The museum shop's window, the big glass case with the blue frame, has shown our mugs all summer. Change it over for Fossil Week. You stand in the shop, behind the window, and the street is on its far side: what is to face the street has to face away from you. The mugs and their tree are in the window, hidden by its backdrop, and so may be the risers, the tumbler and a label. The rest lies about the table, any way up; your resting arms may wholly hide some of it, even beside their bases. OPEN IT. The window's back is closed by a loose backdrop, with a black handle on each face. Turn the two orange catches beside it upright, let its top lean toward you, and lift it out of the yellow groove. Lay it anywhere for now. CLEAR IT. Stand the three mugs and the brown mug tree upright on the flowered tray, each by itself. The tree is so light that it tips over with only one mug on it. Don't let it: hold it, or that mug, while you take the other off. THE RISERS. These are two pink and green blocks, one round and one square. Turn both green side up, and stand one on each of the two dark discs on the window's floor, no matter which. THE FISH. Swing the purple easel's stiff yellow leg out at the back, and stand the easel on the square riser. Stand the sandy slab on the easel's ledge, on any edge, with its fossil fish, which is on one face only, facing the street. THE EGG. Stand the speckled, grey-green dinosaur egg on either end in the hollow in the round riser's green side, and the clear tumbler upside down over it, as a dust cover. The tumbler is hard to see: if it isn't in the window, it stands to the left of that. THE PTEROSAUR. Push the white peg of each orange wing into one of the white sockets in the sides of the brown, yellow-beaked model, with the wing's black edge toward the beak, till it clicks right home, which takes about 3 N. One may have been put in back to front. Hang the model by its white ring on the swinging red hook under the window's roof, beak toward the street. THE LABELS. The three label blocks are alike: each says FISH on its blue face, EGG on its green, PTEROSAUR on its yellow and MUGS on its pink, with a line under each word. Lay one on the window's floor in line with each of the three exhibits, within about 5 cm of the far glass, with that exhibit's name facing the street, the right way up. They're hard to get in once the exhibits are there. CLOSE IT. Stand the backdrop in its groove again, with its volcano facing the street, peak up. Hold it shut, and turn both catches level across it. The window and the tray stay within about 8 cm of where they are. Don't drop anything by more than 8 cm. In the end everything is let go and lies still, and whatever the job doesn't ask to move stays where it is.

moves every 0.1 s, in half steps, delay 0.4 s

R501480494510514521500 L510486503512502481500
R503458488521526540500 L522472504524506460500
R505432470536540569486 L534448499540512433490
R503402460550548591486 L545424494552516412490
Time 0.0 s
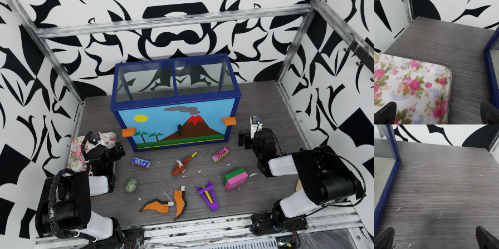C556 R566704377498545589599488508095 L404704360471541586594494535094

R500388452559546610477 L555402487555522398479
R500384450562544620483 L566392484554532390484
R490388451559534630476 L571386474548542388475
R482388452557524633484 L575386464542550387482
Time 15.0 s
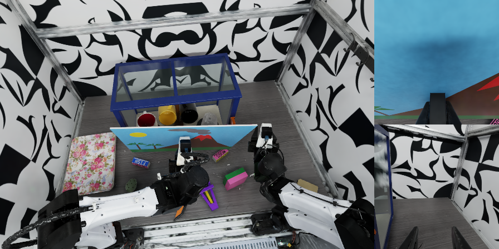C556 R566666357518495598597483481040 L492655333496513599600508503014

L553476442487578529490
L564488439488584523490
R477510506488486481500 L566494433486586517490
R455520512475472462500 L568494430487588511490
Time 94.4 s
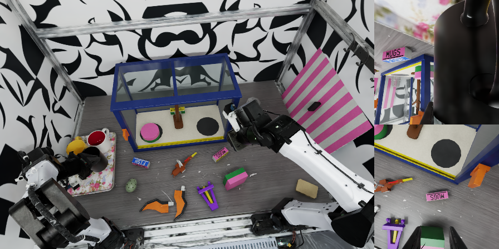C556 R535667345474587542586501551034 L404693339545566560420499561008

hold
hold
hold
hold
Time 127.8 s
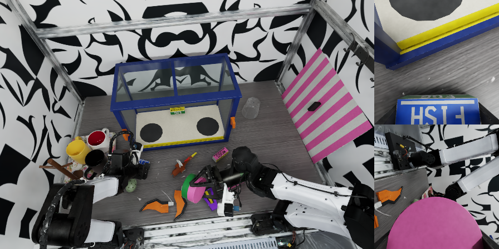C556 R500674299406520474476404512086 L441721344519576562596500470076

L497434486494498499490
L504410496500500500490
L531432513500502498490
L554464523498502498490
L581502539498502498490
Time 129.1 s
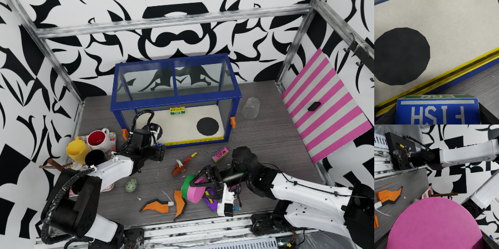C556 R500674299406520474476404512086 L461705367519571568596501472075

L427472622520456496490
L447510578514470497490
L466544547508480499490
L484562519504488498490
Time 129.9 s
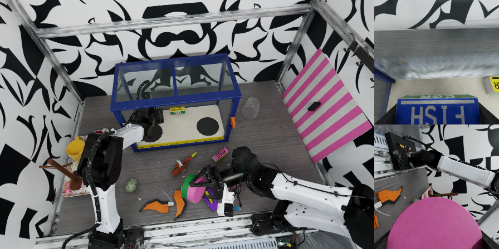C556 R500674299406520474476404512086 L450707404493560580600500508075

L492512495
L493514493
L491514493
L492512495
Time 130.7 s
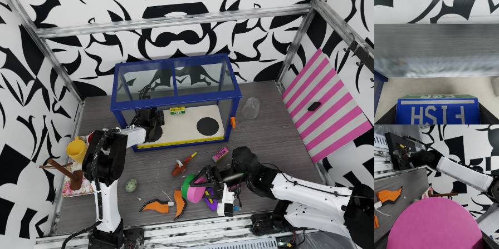C556 R500674299406520474476404512086 L450710405493559581600499509075

hold
hold
hold
hold
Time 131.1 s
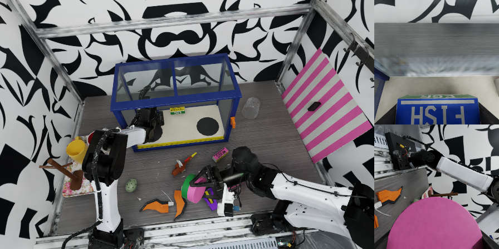C556 R500674299406520474476404512086 L449711405492559581599499510075

L500506502
L500512504
L499520508496500500490
L501524512
L503518514
L504504518500502500490
L505496514
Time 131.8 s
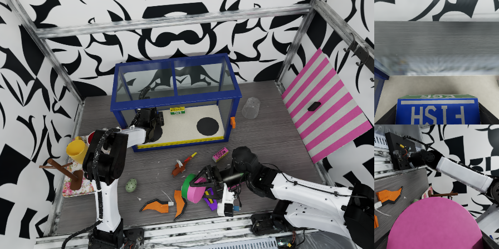C556 R500674299406520474476404512086 L449713405492559580599500510075

L503498510
L503498506
L503498506
L503498506
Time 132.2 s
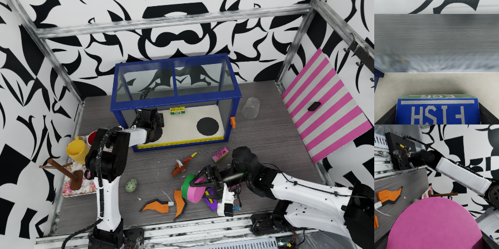C556 R500674299406520474476404512086 L449716406491560579599500511075

L503498506
L503498506
L504498504
L504498500
L504498500
L504498500
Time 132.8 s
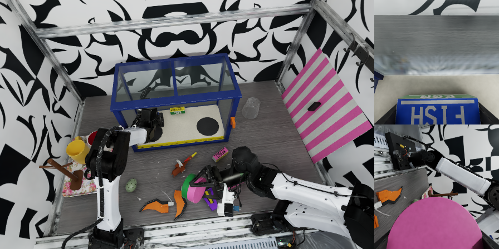C556 R500674299406520474476404512086 L448716407491560579599500511075

L504498500
hold
hold
L502498500500500500521
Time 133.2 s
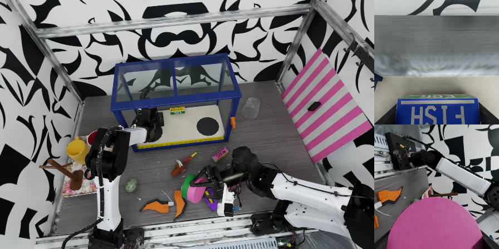C556 R500674299406520474476404512086 L449716407492561579599500511075

L502498500500500500521
L502498500500500500518
hold
hold
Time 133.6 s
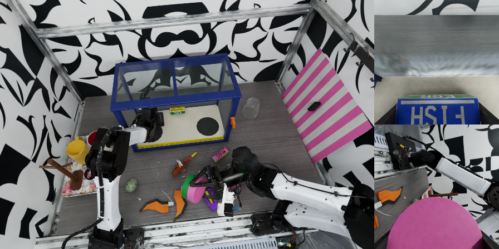C556 R500674299406520474476404512086 L449716407492561579599500510077

hold
L504486480
L507474460
L503460438
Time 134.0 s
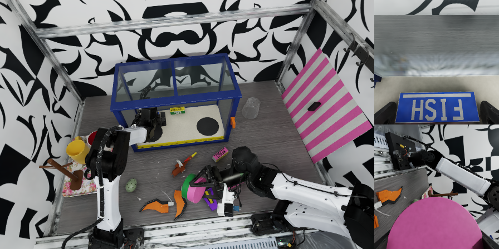C556 R500674299406520474476404512086 L449716407492561579599500510094

L502438428
L522436414497502492500
L538444405489504485500
L575472380471512469500
L604498361453520458500
L615510337438520450500
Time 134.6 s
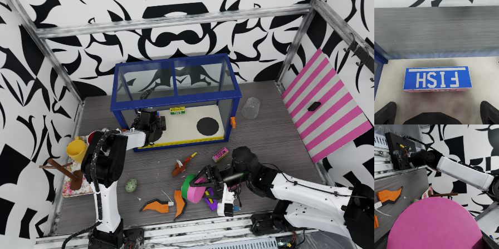C556 R500674299406520474476404512086 L450712397493563578600500508094

L612512321426518445500
L589500305418506445500
L568484293412498446500
L543468285404486448500
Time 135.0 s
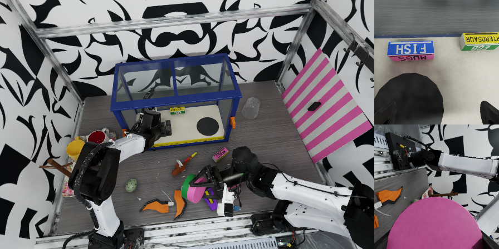C556 R500674299406520474476404512086 L465706381512573567599485500094

L525458279398476451500
L511458286388466454500
L504460292379460459500
L509454308373456465500
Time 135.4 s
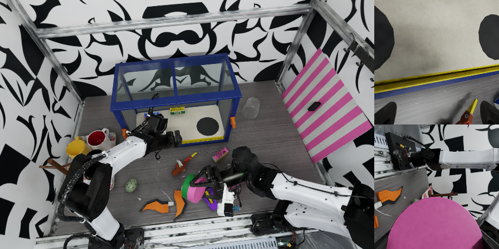C556 R500674299406520474476404512086 L478702356535585538591460506094

L517438323372454467500
L531408348374454469500
L544380367378456467500
L545370394392462471500
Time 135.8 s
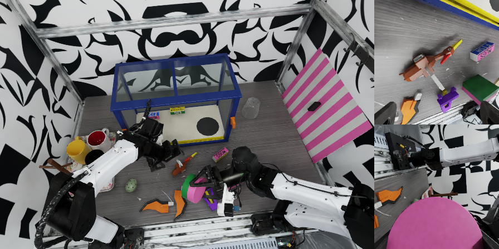C556 R500674299406520474476404512086 L481695329551586501578453542094

L544376409402470475500
L532400429423480483500
L523424444441486489500
L510454459456490494500
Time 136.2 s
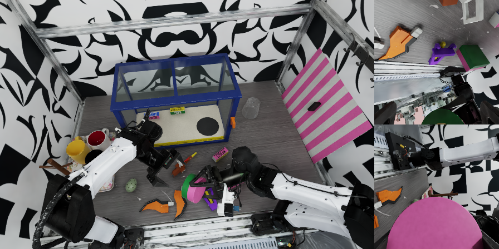C556 R500674299406520474476404512086 L487682314567569472559473576094

L503472468468494497500
L500482472476496500500
L498486476480498500500
L498488478482498500500
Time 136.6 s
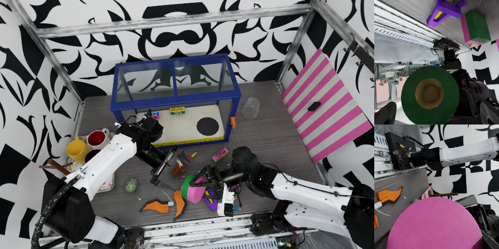C556 R500674299406520474476404512086 L492670308575555462551489585094

L498488478484498501500
L500490482486498501500
L499492488490498499500
L499494492
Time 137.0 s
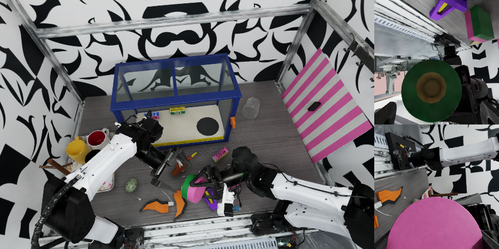C556 R500674299406520474476404512086 L492669307575553461550493586094

L498498496
hold
hold
hold
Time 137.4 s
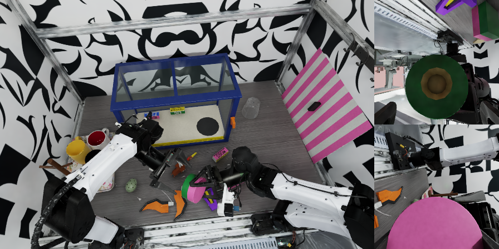C556 R500674299406520474476404512086 L492668305575550458550498587094

L504504496
L508508495
L521514494
L531518495504498498500
L537522493
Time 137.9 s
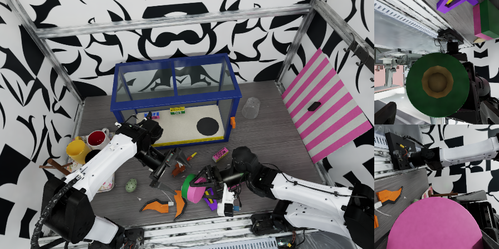C556 R500674299406520474476404512086 L492668305576550458549498587094

L539522493506498497500
L535520495
L533522493504500498500
L524518496
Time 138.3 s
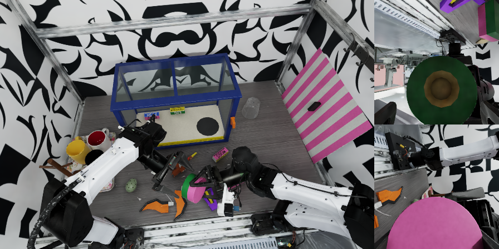C556 R500674298406521473476404512086 L495670302575550457550500587094

R498498504 L520514500
R498498504 L512510503
R498498504 L508506505
L506504505
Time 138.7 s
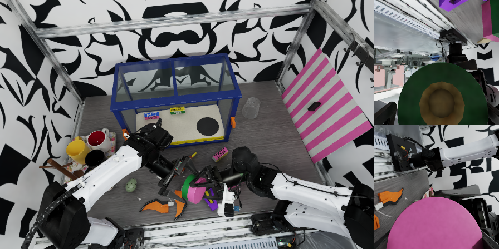C556 R500674298406521473475404512086 L500673299575550457550498586095

L504504504
L504506504
L503506506
L501506506
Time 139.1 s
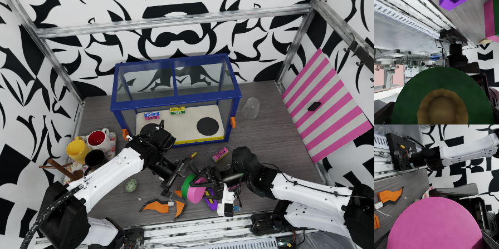C556 R500674299406521473476404512086 L501674299576549457550499587095

L501504506
L500504504
L500504502
hold
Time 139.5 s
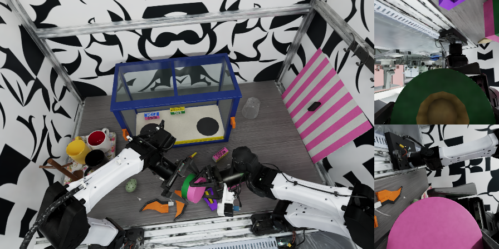C556 R500674299406520474476404511086 L501674299576549457550498587095

L500502500500500502460
L500502500498500502460
L498502498498500502460
L498500498498500502460
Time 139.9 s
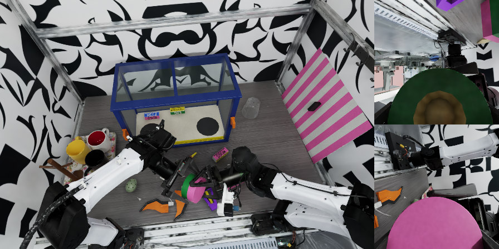C556 R500674299406520474476404511086 L501674300576550458550497587095

L498500498498500502460
hold
hold
hold
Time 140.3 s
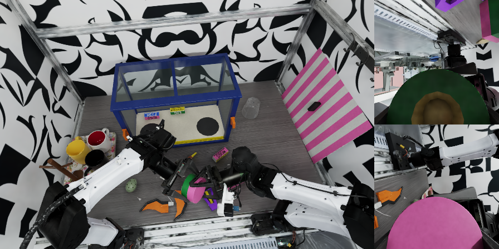C556 R500674299406520473476404511086 L501674300576550459550496587086

hold
R500500500500500500514
R500500500500500500510
R500500500500500500509
L504496502
L506494505
L506494505
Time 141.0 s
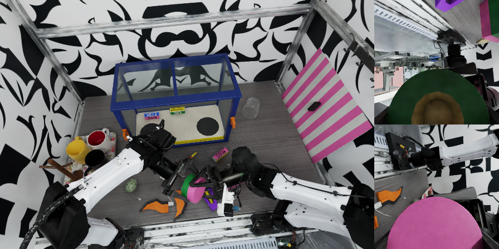C556 R500673299406520473477403511094 L501675299575551458550498587086

R516502499498498496500 L506494505
R528504498496496496500 L506494505
R544498500496496496500 L506494505
R552496497496494498500 L506494503
R549496496496494498500 L504496502
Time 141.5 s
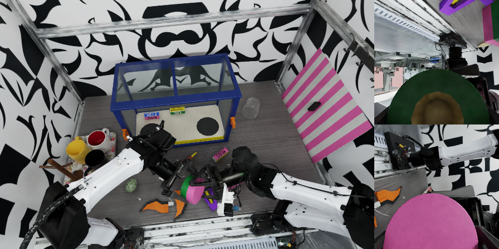C556 R500674299406520474476403511095 L500675299575552458549499587086

R539498495496494498500 L504496502
R524508500479504488500 L504496502
R517514510462514479500 L504496500
R518514526438532469500 L502496500
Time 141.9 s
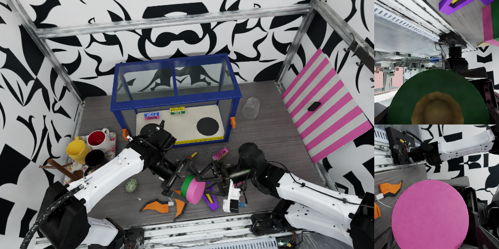C556 R507671303405520478477403510095 L501675299575551458550499587086

R522514544423550459500 L502496500
R531514555413564456500 L500496498
R537520559407572456500
R543528560405578456500 L485510515515492515490
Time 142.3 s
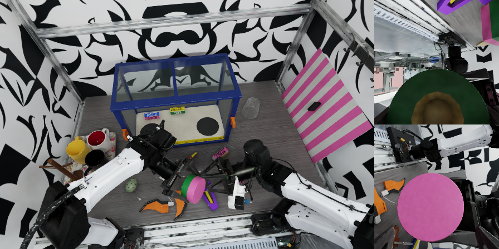C556 R510671305405523481473406522095 L501675300575551458550498587086

R547534558405582458500 L471524532529484531490
R553536555407586460500 L445524559556470549490
R557540555409590462500 L420518583575458563490
R566542554413594466500 L402502608592452568490
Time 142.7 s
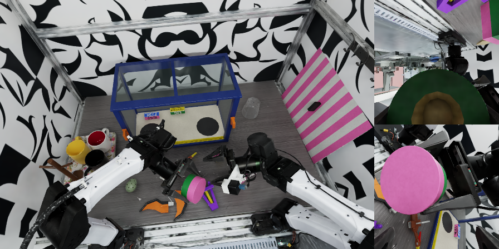C556 R513669315407537501472427562095 L501675300575551458550498587086

R570540552416598469500 L389496627600448573490
R578534549422602471500 L383496644604452579490
R580530547428604474500 L380492654605456585490
R584528545436608474500 L389484663604466591490
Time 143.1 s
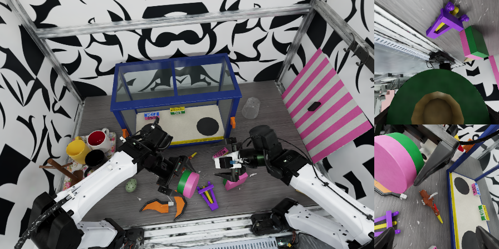C556 R519670325419555520496460592095 L494676308565575486540481590086

R587528544440608475500 L395472666604476597490
R579524537452598478500 L406472662597482607490
R571518532462586481500 L414474657590486614490
R557514519473564486500 L421500644576492623490
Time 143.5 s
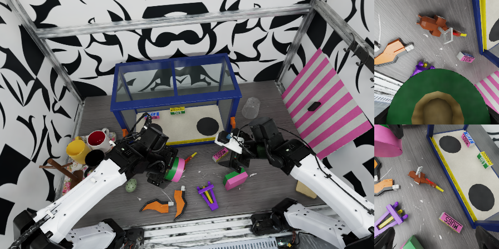C556 R529670335440573534539489592095 L481677324534589531538457582086

R543510512481548490500 L426518632563496628490
R528510502487530493500 L421568626533508625490
R518510498490518495500 L411610619505516623490
R512510495494510495500 L409586627486528587490
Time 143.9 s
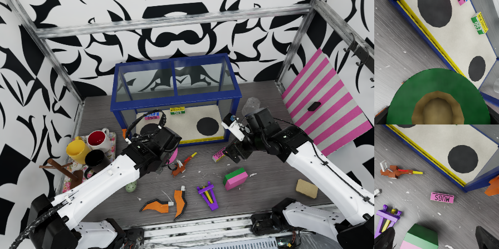C556 R537671342463584540573499569095 L472681343493579561561455565086

R508508495494506495500 L405546640479534554490
R508508495496504496500 L421478644488540519490
R506506495496504498500 L445440648500544498490
R504506496 L464464611506536497490
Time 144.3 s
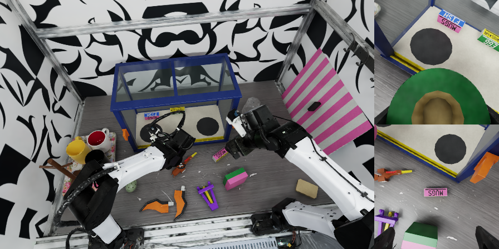C556 R539671343468586540580501560095 L464703360463568563584494555086

R502504496 L472506572508522503490
R502504498 L481546532505512508490
L491560513503504510490
L485536507507500511490
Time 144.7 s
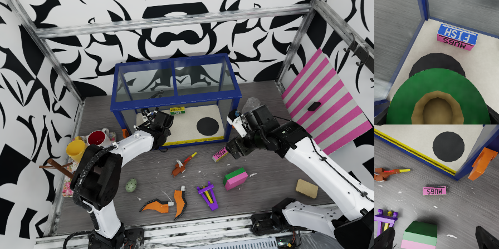C556 R540672343470587540581501559095 L452700380474573564591496541086

L481510510511496511490
L481490514513494511490
L479486514513492511490
L477488510511492511490
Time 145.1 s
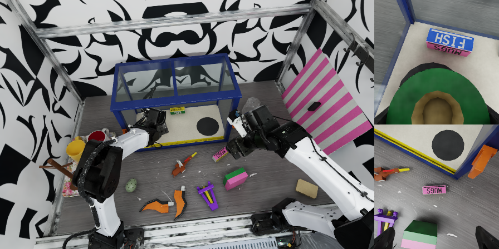C556 R540672343470587540581501558095 L452710382480576562594497534086

L477488510511492511490
L477490508511492511490
L478492504507492511490
L480494502505492510490
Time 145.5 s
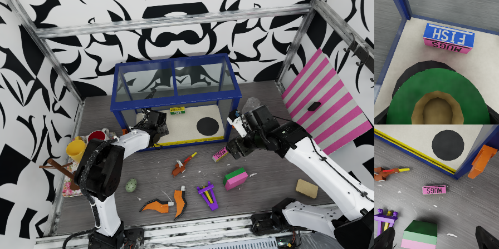C556 R540672343470587540581501558095 L452710383481575563594496533086

L486494503503494506490
L490496501502496504490
L496500500
hold
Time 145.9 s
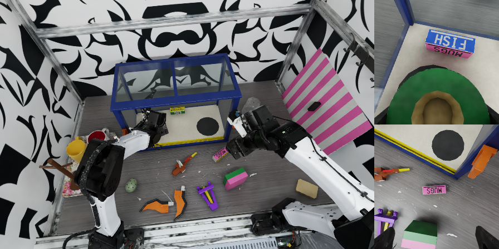C556 R540672343470587540581501558095 L451709384477572566594498535086

hold
hold
hold
L500508498500500500490
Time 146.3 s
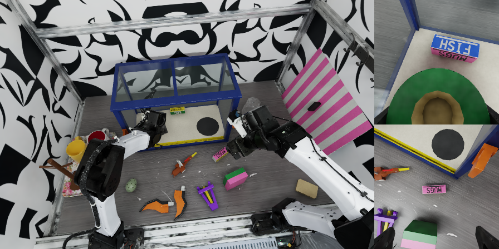C556 R541672343471587539581501558095 L449709384474570566593500536086

L500512500502500500490
L498520502504500502490
L498526504506500505490
L497524506508500505490
L499518506508500503490
L501506506506500501490
L503500506
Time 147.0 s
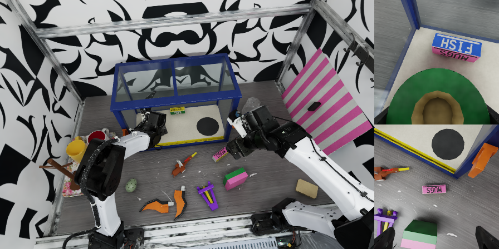C556 R541673343471587539581501558095 L449711384474570567593500537086

L504500504
L504502502
L502502502
hold
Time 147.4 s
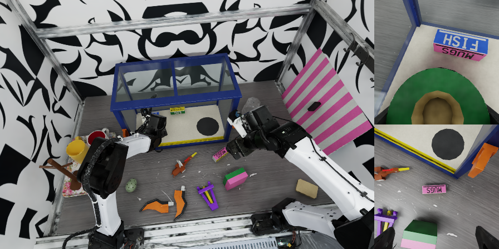C556 R541673343471587539581501558095 L449713385473568568593500537086

hold
hold
hold
hold
